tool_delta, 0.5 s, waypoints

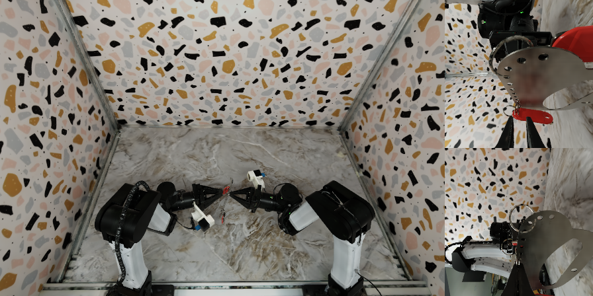R 56 739 406, -98 -5 18, -5 100 5, 2. L 7 740 410, 97 -1 24, 0 100 3, 14. Camera 875, 2 77 64, 100 -2 0

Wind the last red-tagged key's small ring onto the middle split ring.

R500497500501500499498 L497498501502501502501
